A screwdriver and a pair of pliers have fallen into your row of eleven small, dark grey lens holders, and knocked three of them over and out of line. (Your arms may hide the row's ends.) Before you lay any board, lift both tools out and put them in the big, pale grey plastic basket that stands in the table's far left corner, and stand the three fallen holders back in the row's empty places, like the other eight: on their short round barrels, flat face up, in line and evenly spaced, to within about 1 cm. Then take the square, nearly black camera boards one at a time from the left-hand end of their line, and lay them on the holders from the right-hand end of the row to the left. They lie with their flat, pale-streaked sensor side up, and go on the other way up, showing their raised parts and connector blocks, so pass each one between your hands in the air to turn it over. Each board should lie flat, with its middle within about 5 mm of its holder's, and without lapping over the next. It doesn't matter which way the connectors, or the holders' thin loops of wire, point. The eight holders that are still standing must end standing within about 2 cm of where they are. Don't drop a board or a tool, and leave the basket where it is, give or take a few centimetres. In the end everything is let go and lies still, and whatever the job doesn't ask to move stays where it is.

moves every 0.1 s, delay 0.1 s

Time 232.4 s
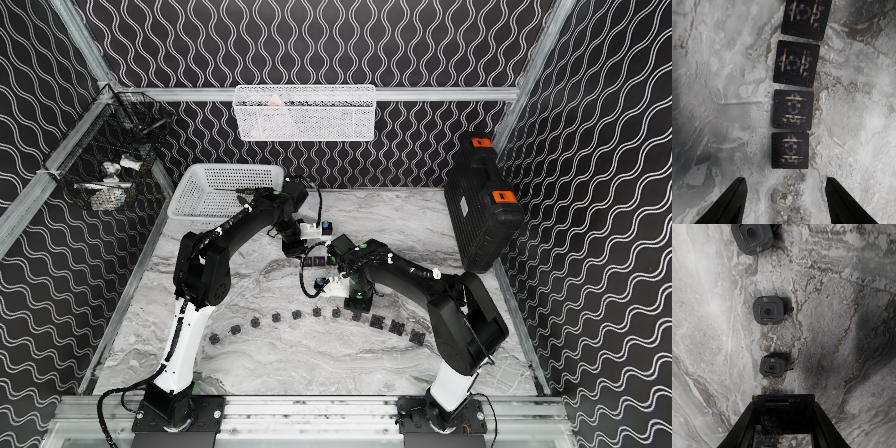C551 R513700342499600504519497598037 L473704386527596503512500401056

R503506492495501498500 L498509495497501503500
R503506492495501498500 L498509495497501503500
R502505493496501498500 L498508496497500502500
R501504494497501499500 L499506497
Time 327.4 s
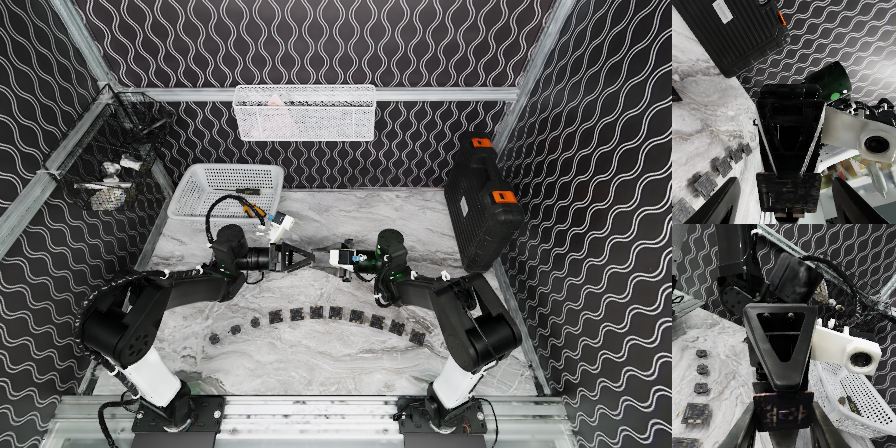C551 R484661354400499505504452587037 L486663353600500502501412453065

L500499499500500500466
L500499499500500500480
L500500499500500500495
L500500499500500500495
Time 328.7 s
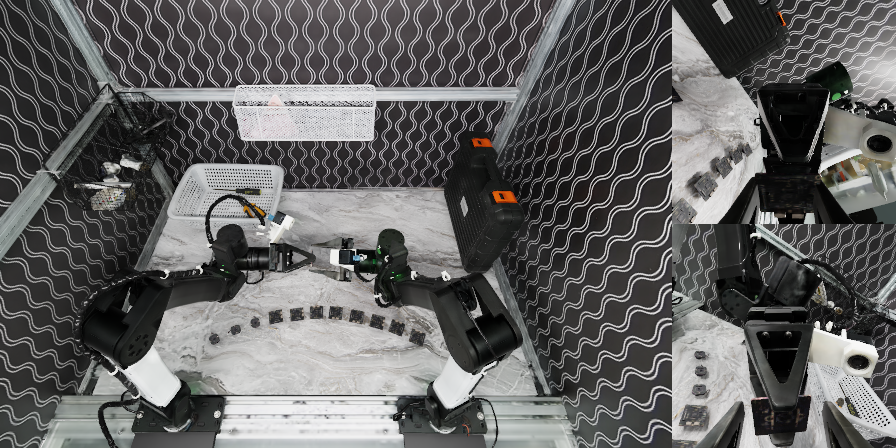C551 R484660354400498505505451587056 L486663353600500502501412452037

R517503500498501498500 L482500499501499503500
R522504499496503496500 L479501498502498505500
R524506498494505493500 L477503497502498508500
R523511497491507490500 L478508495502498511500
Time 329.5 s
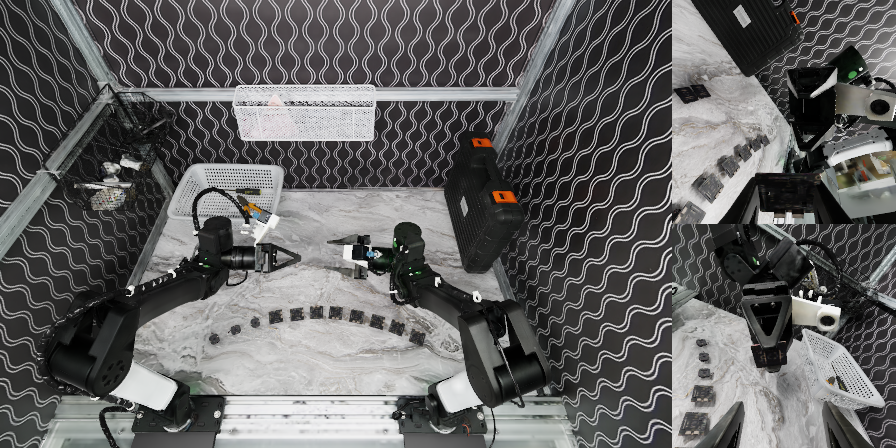C551 R495659355402510515509456589056 L476663352599514507516417446037

R522533517486513481500 L477522491502498519500
R523532516486513480500 L476524489503499521500
R523533515486512479500 L475528486503500523500
R524534515486512478500 L474530484503500526500
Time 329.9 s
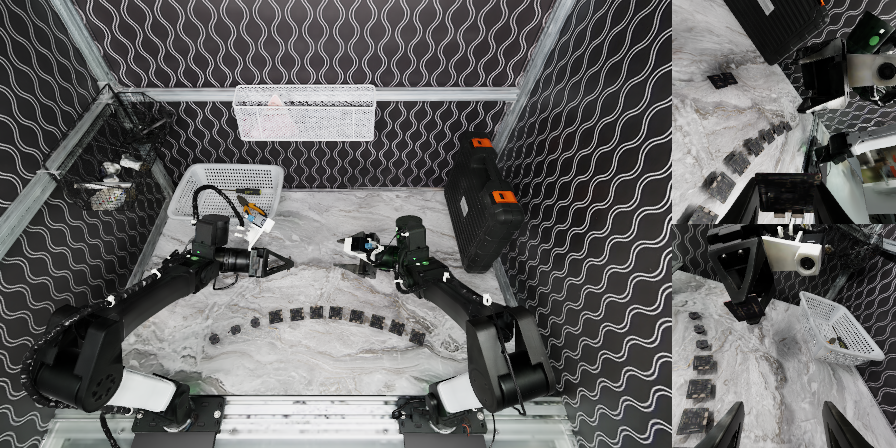C551 R500665361408528525514464592056 L470667350594532510531425442037

R524535515485511478500 L473530483503502527500
R524539514484511477500 L472529482504503528500
R525543514483510476500 L472528482504504528500
R525543512483509476500 L472528482503505528500
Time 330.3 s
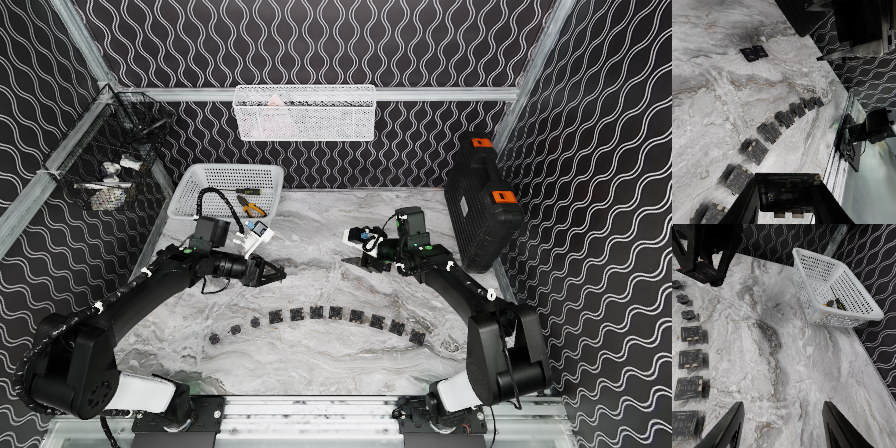C551 R505670367418548532518470594056 L464675347583554511548439437037

R525540512483508476500 L473526482503507528500
R526539511483508476500 L474524482502508528500
R526538510484507475500 L475524481502509528500
R526539508483506475500 L476524480501510528500
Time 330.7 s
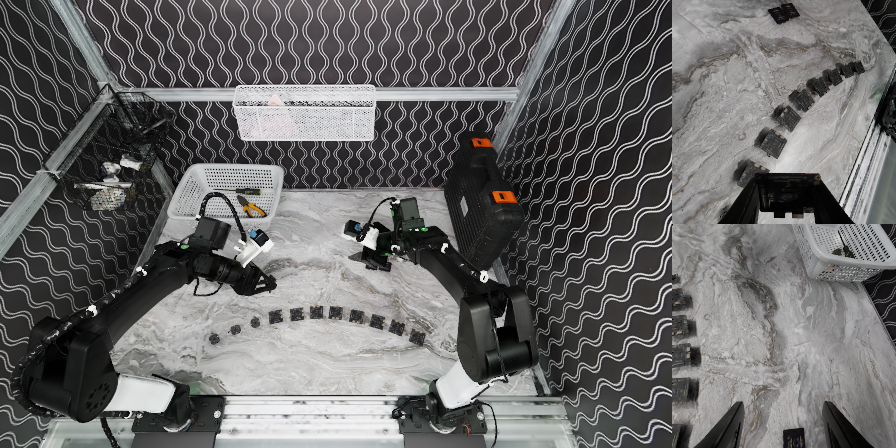C551 R511677374433567532521476595056 L457681344567574510558457431037

R526539507483505475500 L476524481500511527500
R526538506483504475500 L476523483500511527500
R526538504483504475500 L476524484500512527500
R525537502482503475500 L476526484498513527500
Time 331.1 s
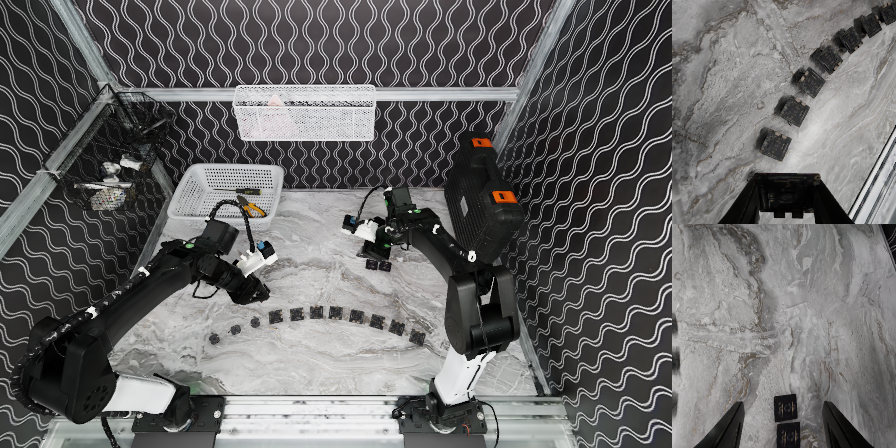C551 R517684380451583528523482596056 L451686340548588508558476422037

R524537501482502475500 L476527484497513527500
R524537500481501475500 L476526485497514526500
R524538497481500475500 L478526486497514526500
R523537494481499476500 L479524487497514524500
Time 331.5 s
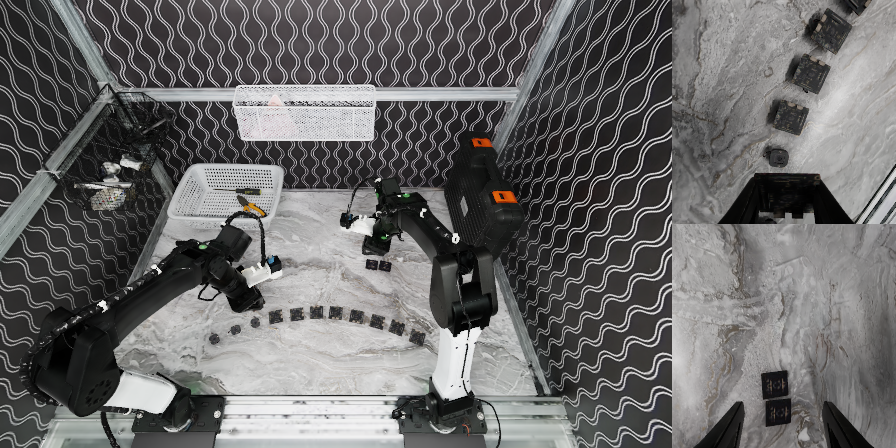C551 R521691386471594519523487596056 L447693337526596504550490414037

R519531489484498481500 L483519489496510519500
R515528486485498483500 L485517491496509516500
R512526485486497485500 L488516492496508515500
R510525486486497486500 L490516492495508514500
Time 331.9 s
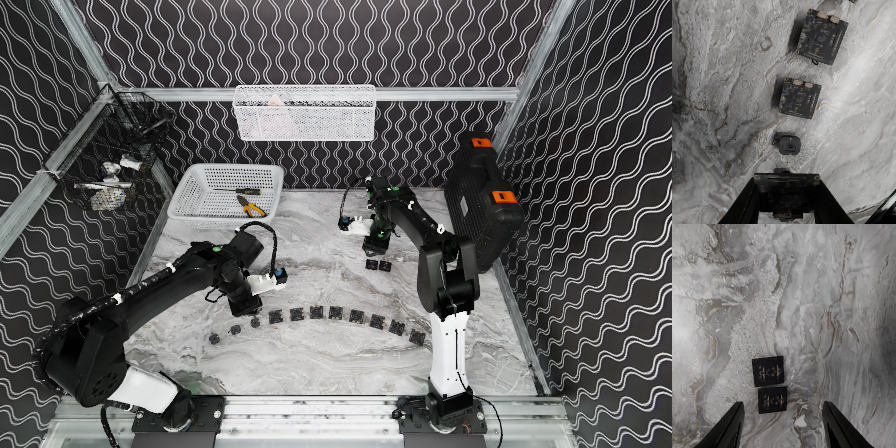C551 R524696388486598512522491597056 L444697336511599503541498409037

R509525486487497488500 L491514492495507513500
R509521485488498490500 L491510492495505510500
R509519485489498492500 L492509493496504508500
R507518486490498493500 L493509492495503508500
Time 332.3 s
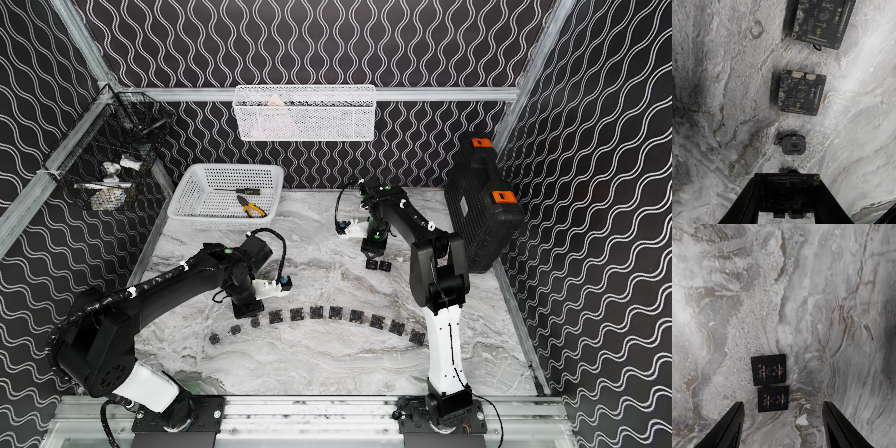C551 R524700388494600507520494598056 L443700336503600503535502406037

R506520487490498493500 L493512492495503508500
R506521486490498493500 L494512492494503508500
R505518487490498494500 L494509493495502506500
R506515487491499495500 L494507493495501504500
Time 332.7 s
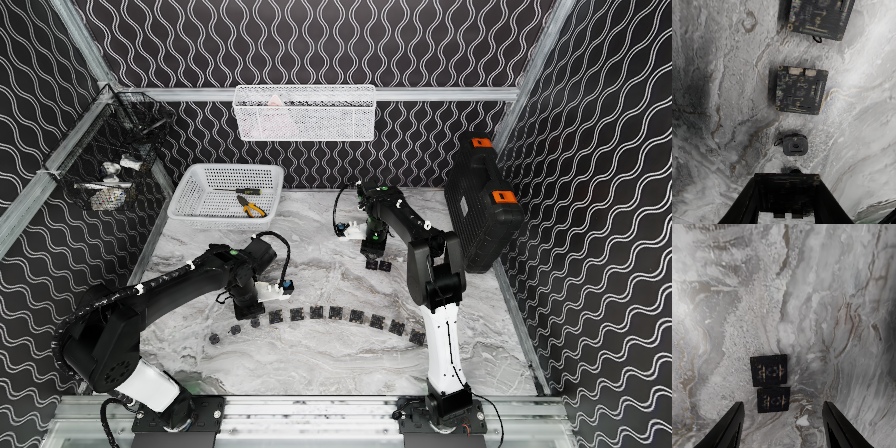C551 R525702387497600505519495598056 L443702336498600502532502405037

R506512487491499496500 L494504493496500503500
R506512487492499496500 L495504493496500503500
R505512487492499497500 L495504493496499503500
R505512487492499497500 L495504492495499503500
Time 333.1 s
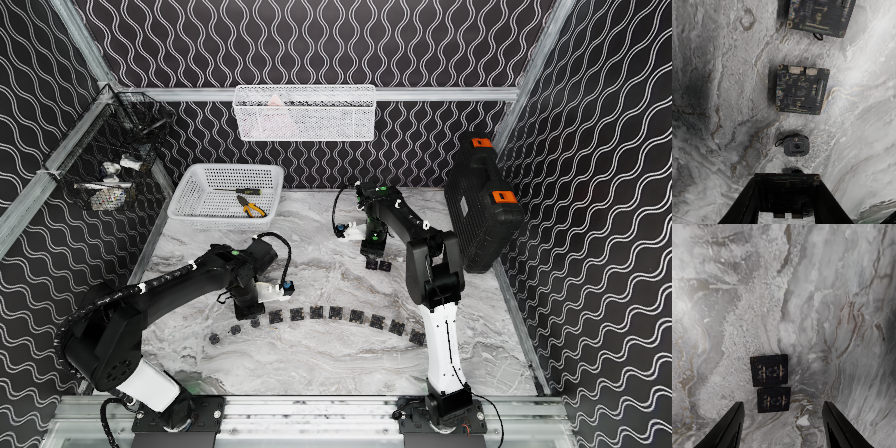C551 R525703387499600505519496598056 L443702336498600502531503405037

R504511488492499497500 L495504492495499503500
R503508491494499498500 L496504494496500502500
R502503495497499499500 L497502495497500501500
R501499498 L498500497
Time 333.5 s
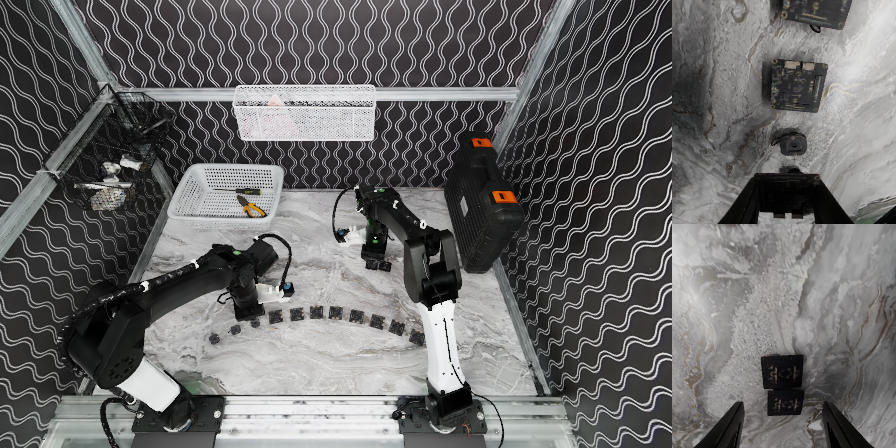C551 R526706384501600498519502598056 L442703335496600500531501405037

R500498500 L499500498
R500498501
R500498501
R500498501
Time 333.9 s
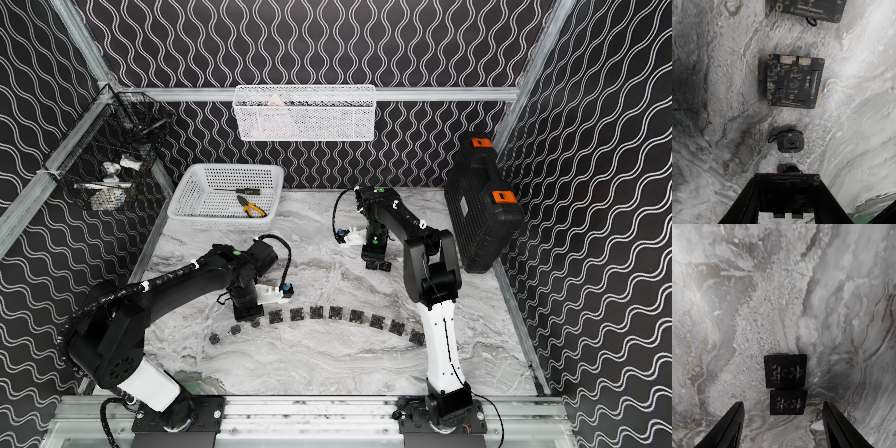C551 R526706384501600497519502598056 L442703334495600499531500405037

R500498501
R500498501
hold
hold
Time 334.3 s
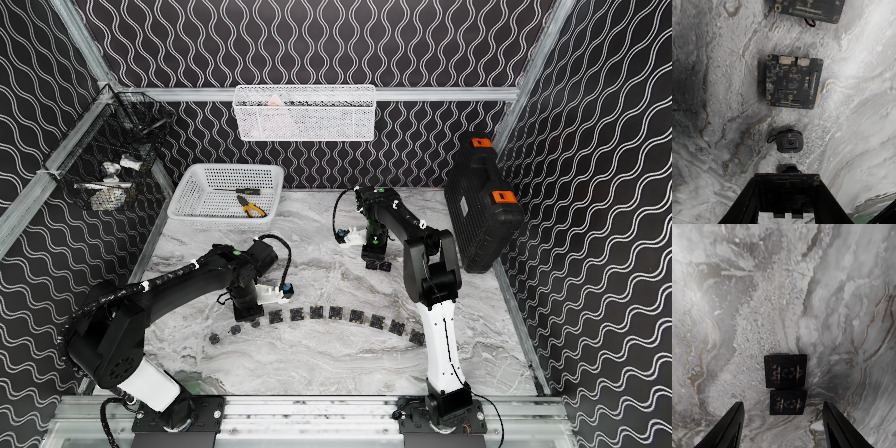C551 R526706384501600497518502598056 L442703334496600498531500405037

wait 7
R497504507503500501500 L505506507504500498500
R495509514505500502500 L510512514506500496500
R496509514505500502500 L510512513506499496500
R498515507 L504517505503499498500
R500520501499500500500 L499519497500499500500
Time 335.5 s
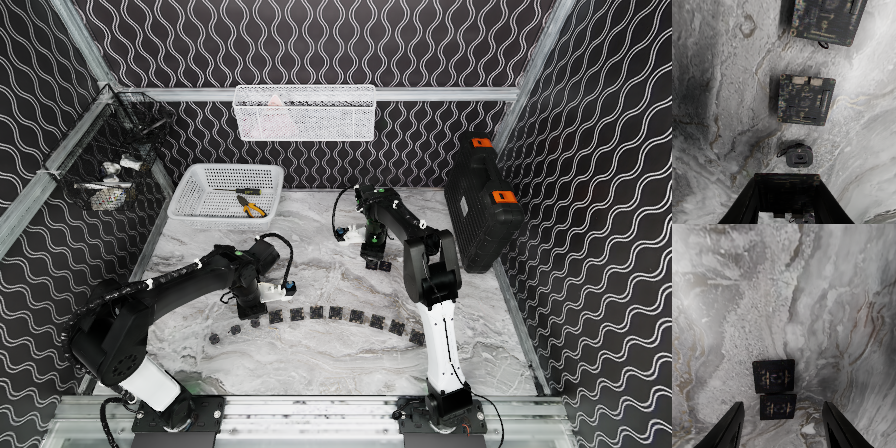C551 R525706387499600503518497598056 L444705338499600503531503405037

R501524496497500499500 L496520494
R501522495497500499500 L496517494498499501500
R502524494496500499500 L497515495
R502524493495500499500 L497513496499499501500
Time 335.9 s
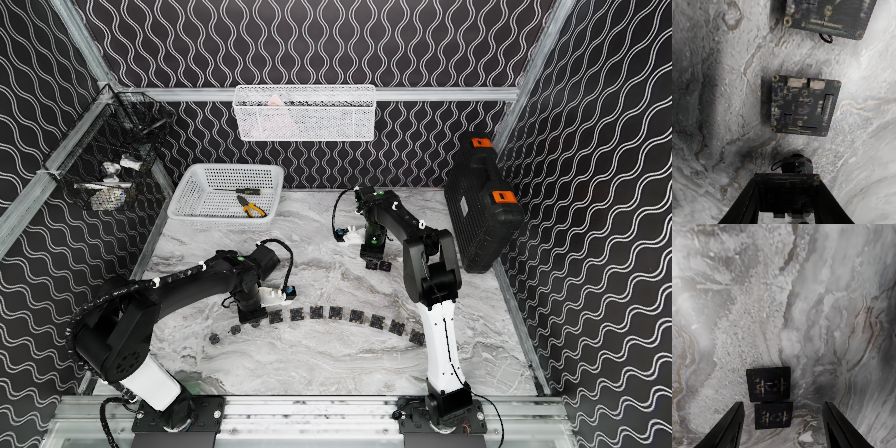C551 R525709387499600503518498598056 L443710336498600501531502405037

R502523494496500499500 L497513495
R502522493496500499500 L497511495
R503523491495500498500 L496509494498499501500
R503521490495500498500 L495509492
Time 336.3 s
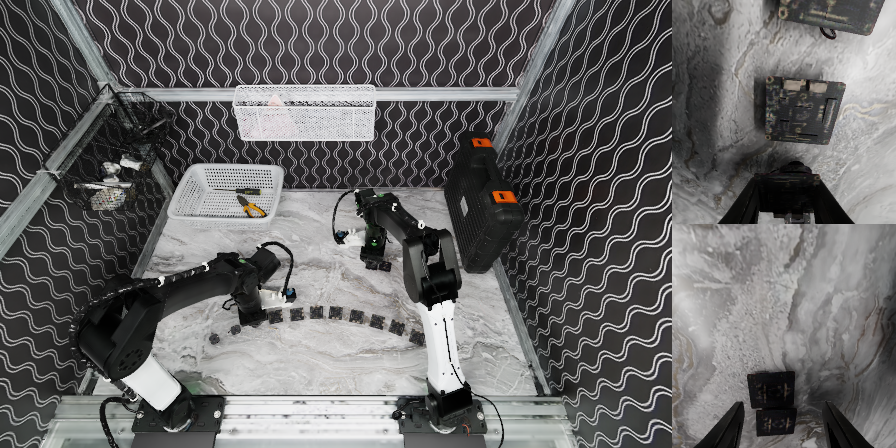C551 R525710386500600502518498598056 L443712336497600500531501405037

R503520491495500499500 L495508492
R503519491495500499500 L495507493
R502517493496500499500 L497504496
R501516494497500499500 L498504497
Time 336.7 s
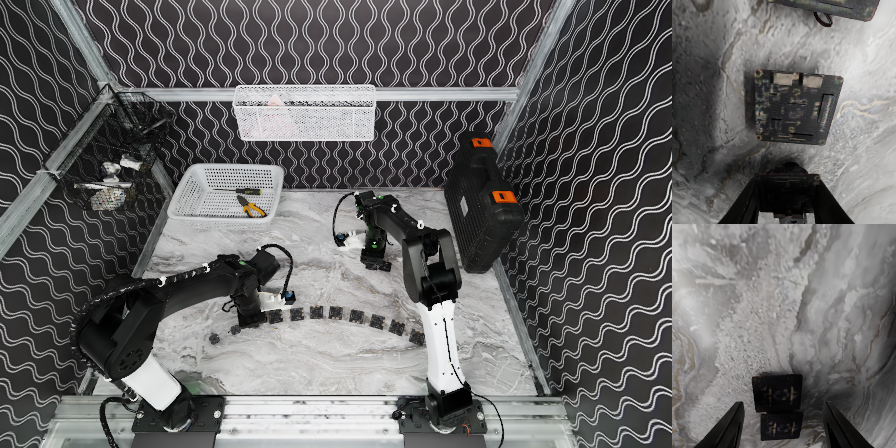C551 R525711386500600501518499598056 L442713335497600499531500405037

R501515494496500499500 L498504496
R502513495497500499500 L498504496
R501509497 L498503497
R501505498
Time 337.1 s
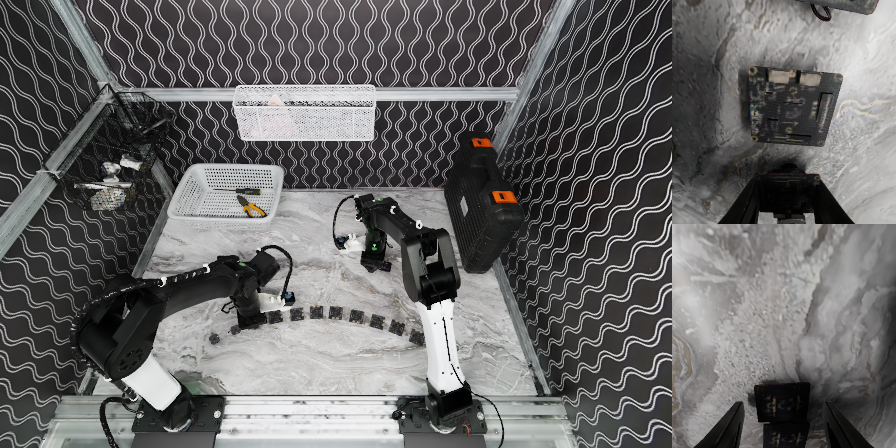C551 R526715384501600498518501598056 L442714334496600498531500405037

hold
hold
hold
hold
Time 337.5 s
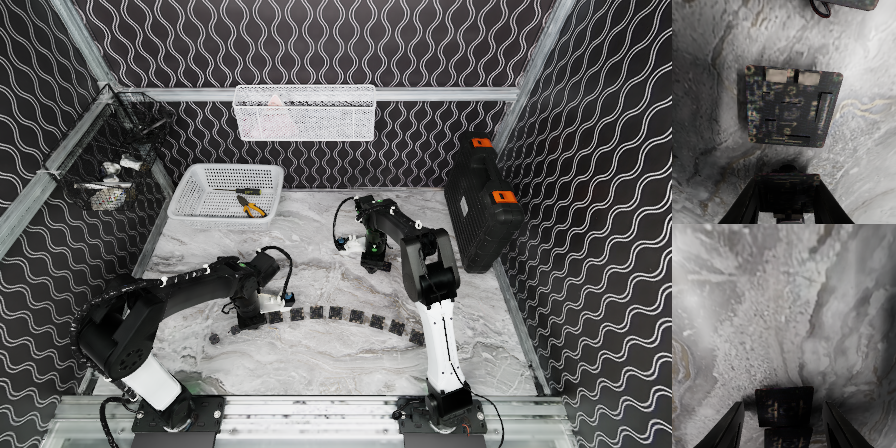C551 R526715384501600499518501598056 L442714334496600498531500405037

L500499500500500501526
L500499500500500501526
L500499500500500501517
hold
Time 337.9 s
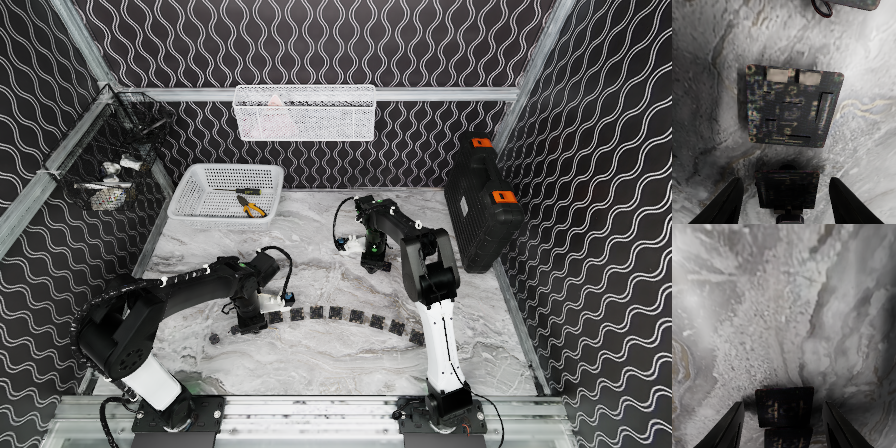C551 R526715384501600498518501598056 L442714334496600498532500405061

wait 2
L500492501
L500486501
L500478502501498497500
L500472502501495494500
L501470501501490488500
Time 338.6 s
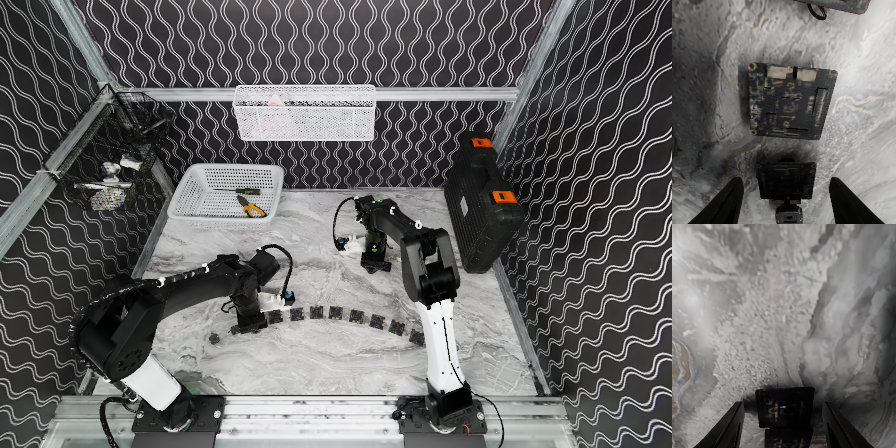C551 R526715384501600498518501598056 L442711333497600499532500405061

L502470501500486483500
L504473502499484480500
L508475502498484478500
L513477502497484477500
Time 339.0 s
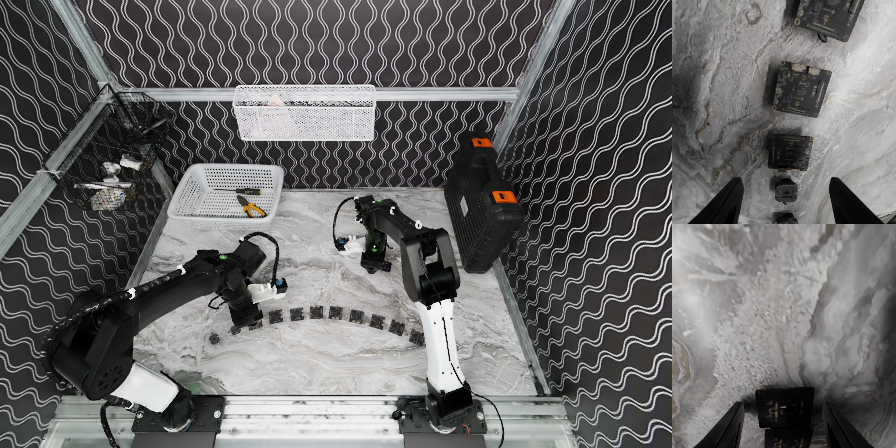C551 R526715384501600498518501598056 L442703335513599501545495411061

R500501500 L515478502497485476500
L517478504497485475500
L519477507498486474500
L520478508498486473500
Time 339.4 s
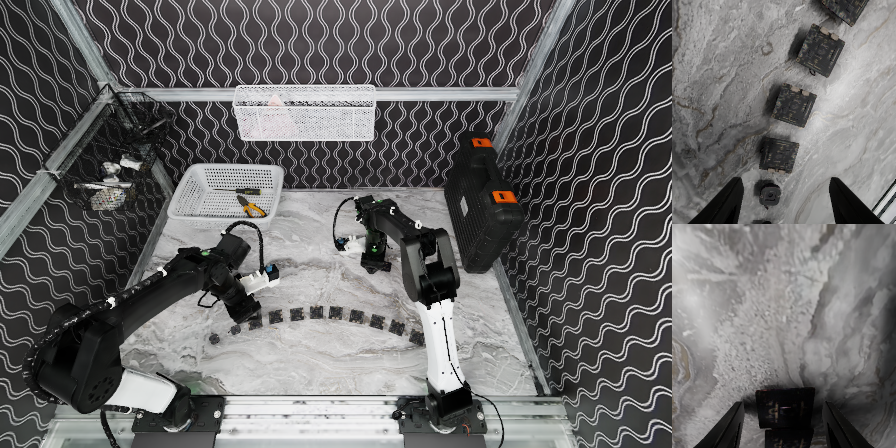C551 R526715384501600498518502598056 L445697336533594502556482419061

L520477508497487472500
L521476509497488471500
L521474511498489471500
L522473511498491470500
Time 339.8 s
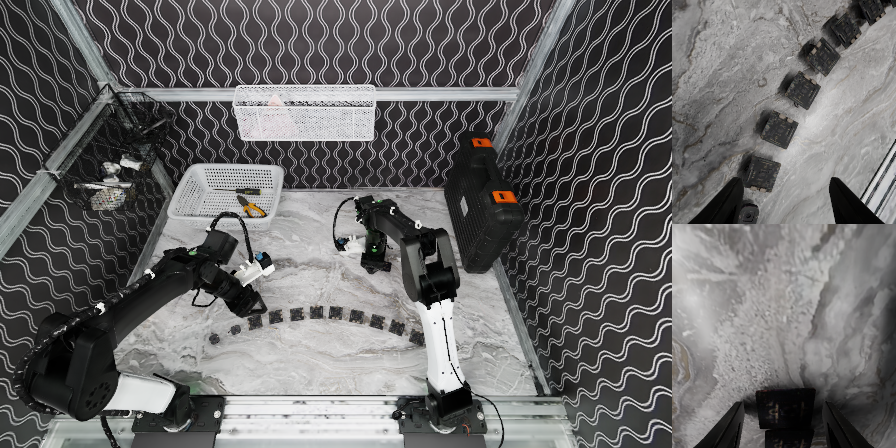C551 R526715384501600498518502598056 L450692338554584505561465429061

L522472512498492470500
L522470512498493469500
L523469513498493469500
L523467513498495468500
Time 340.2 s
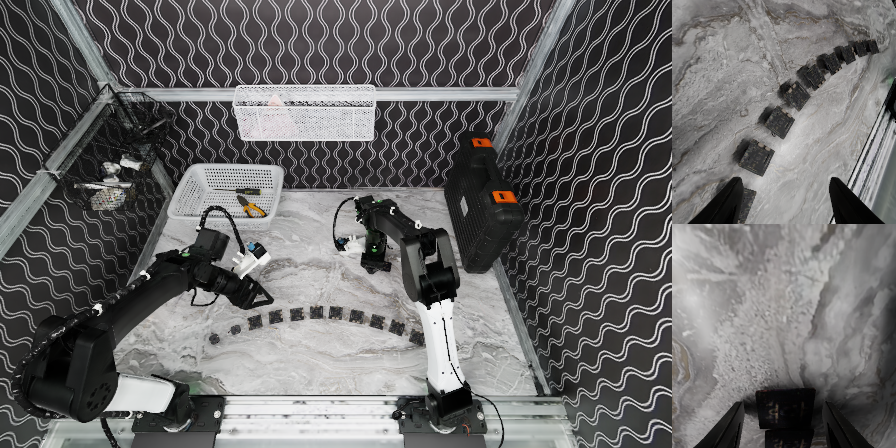C551 R526715384501600498518502598056 L456687341573568507557446438061

L522465514498496468500
L522463515498497468500
L522463516498498468500
L521464515497500469500
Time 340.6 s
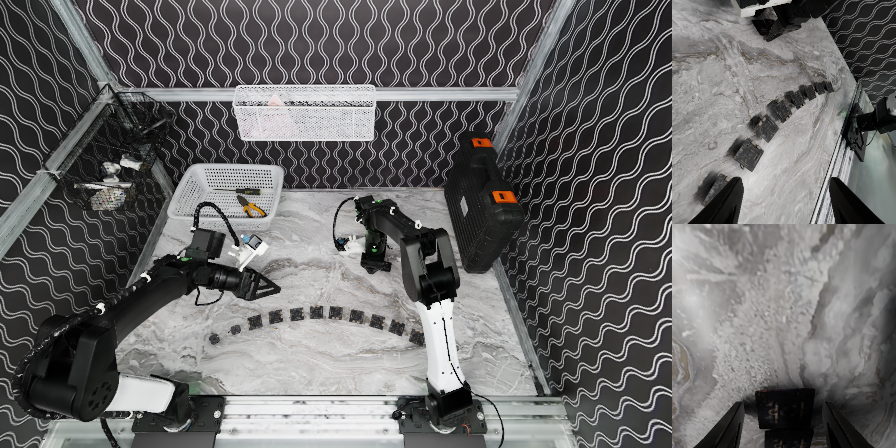C551 R526715384501600498518502598056 L462679344588547509544429444061

L519465515497502471500
L517467514498503474500
L516468512499504476500
R500501500 L514469510500505479500
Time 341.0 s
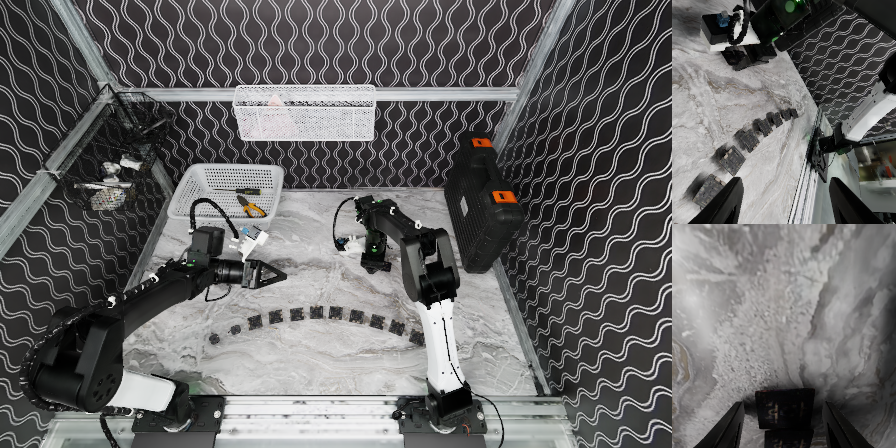C551 R526715384501600498518501598056 L467673348596526509527417451061

L513471509501505482500
L509475505503505486500
L508478502504505488500
L507481501504504490500
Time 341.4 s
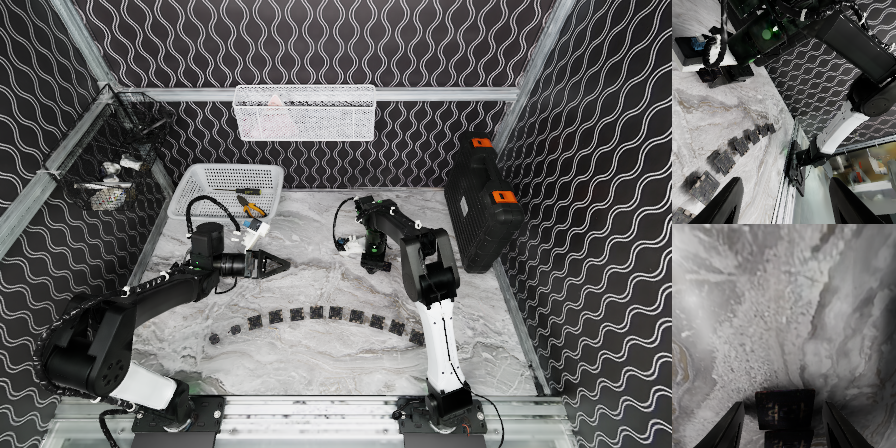C551 R526716384501600498518501598056 L470667351599512507514412454061

L507484502504504491500
L505486501504504493500
L504487501504504493500
L504487500504504493500
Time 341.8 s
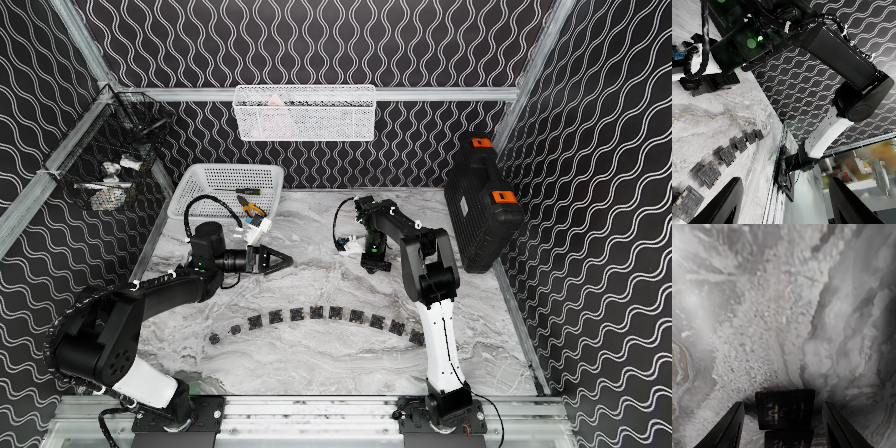C551 R526716384501600498518501598056 L472664353600506505507411455061

L505487500504503493500
L504489499505503495500
L502491498505502496500
L500494498506502498500
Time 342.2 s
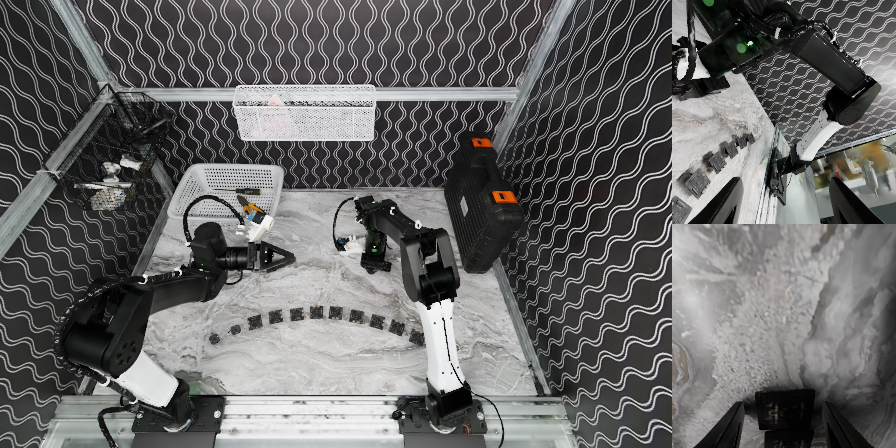C551 R526716384501600498518501598056 L473662353600501503503410456061

L500496498505501498500
L500498498505501499500
L500498498505501499500
L500499498504501499500
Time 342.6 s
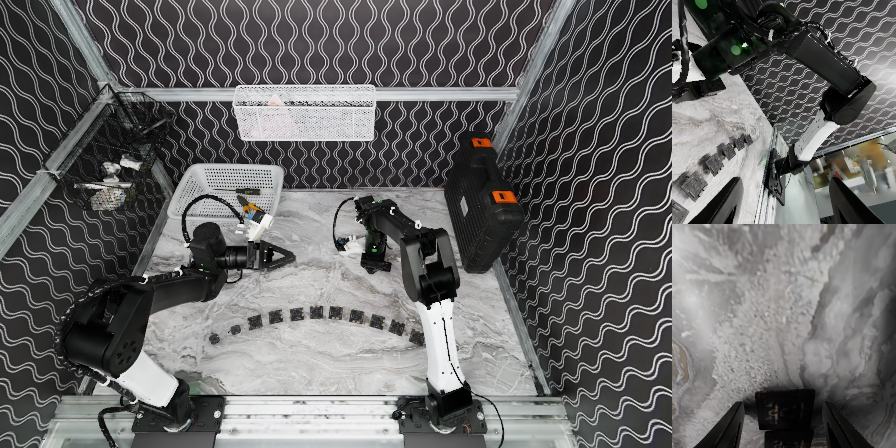C551 R526716384501600498518501598056 L473661353600500502501411455061

L500500499503501499500
hold
hold
hold
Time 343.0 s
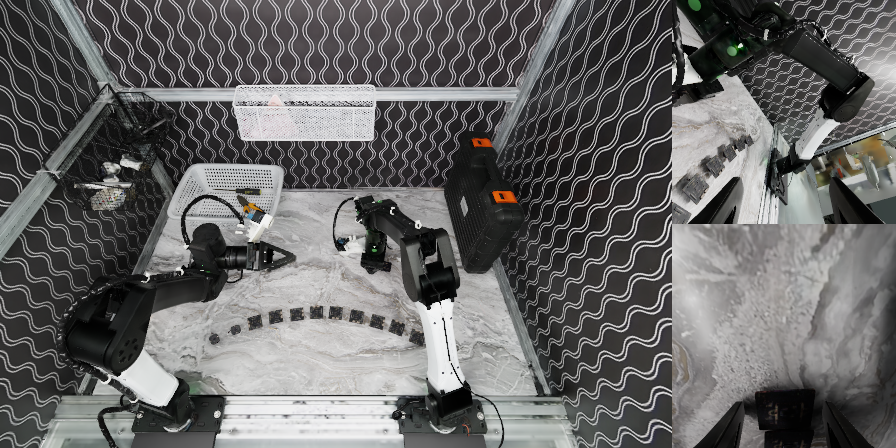C551 R526716384501600498518501598056 L473661353600500501500412452061

hold
hold
R500500500500500500475
R500500500500500500475
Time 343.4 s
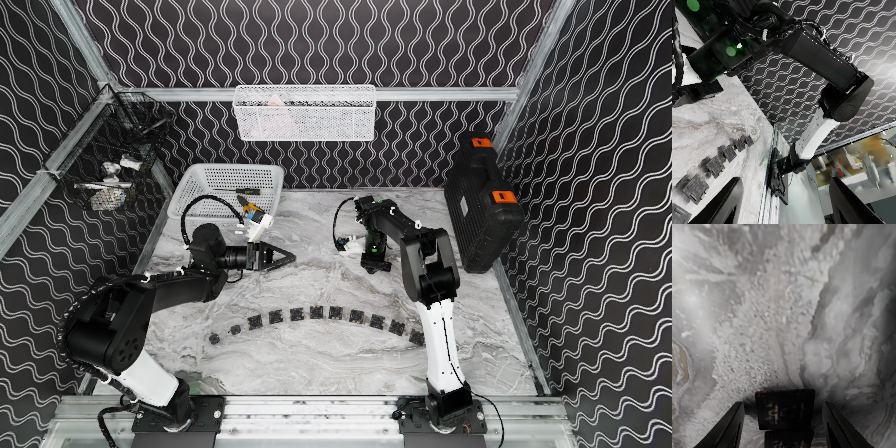C551 R526716384501600499518501598047 L473661353600499501500412452061

R500500499499500500486
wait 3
R498494498499500500506
R496487499
R493476500500501502500
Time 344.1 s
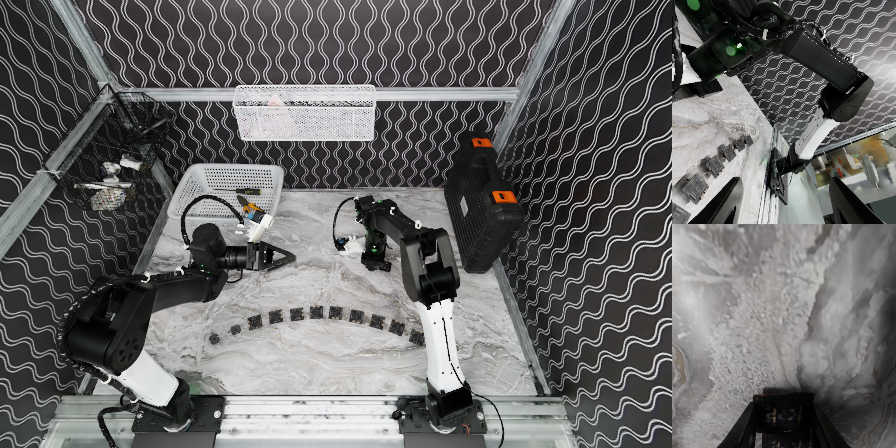C551 R526715384501600498518502598037 L473661353600499501500412452061

R490466503503501505500
R485459503508501512500
R482454501512501519500
R478448497516501524500
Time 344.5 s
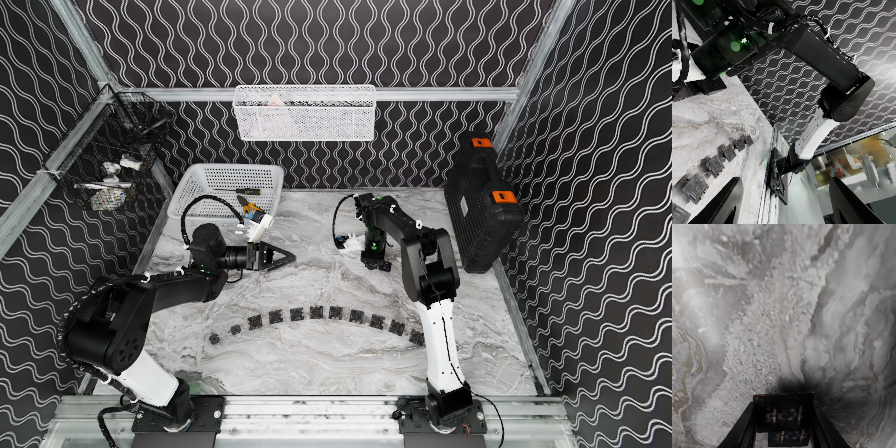C551 R524712382496600497518503598037 L473661353600499501500412452061

R475444497519501528500
R473447499521500529500
R472451500521499530500
R470453499520498530500
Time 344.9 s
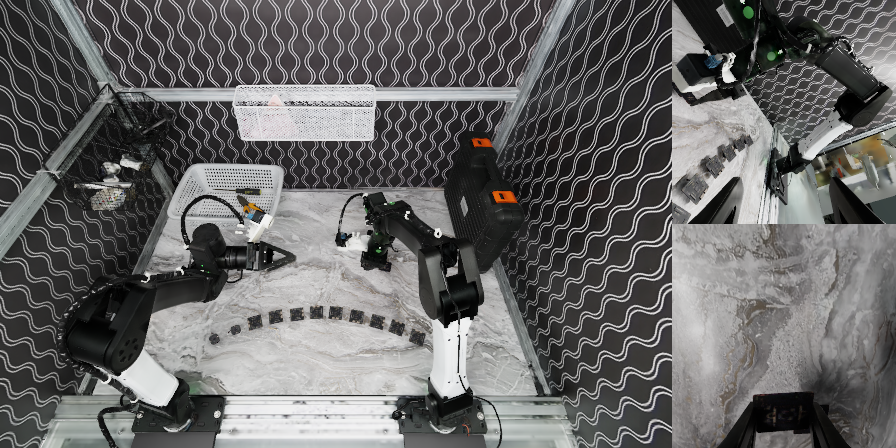C551 R520701376474596508518496598037 L473661353600499501500412452061

R469452499520498531500
R469449499521497532500
R469447498521496532500
R469446497521495532500
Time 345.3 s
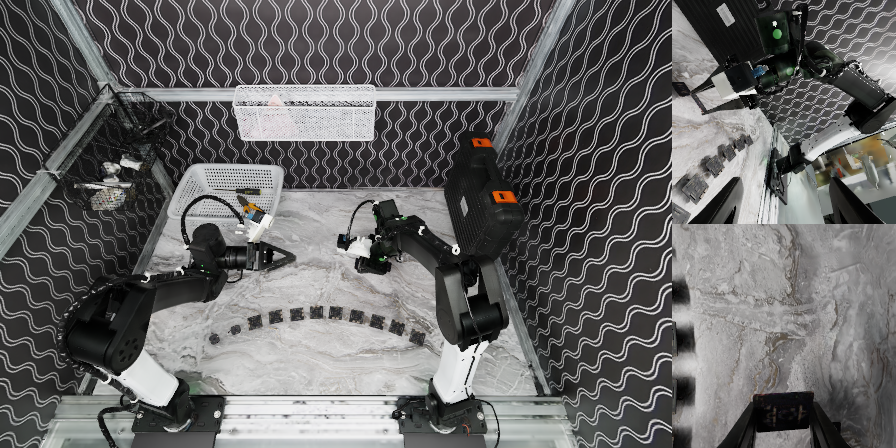C551 R514695370452586517518490598037 L473661353600500501500412453061

R469445497522494532500
R470444495521493531500
R471443494521492531500
R471441493522491531500
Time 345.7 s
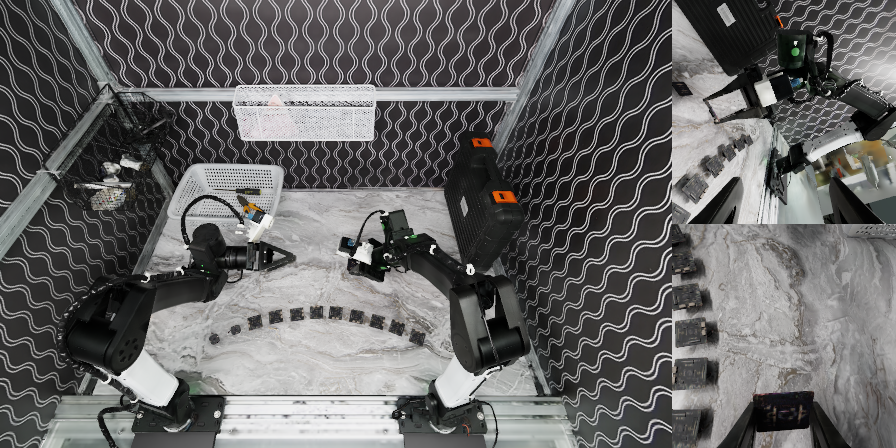C551 R508687365432569524517483597037 L473661353600500501500412453061

R471441491522490531500
R471440489522489531500
R471439488522487531500
R471438486522486530500
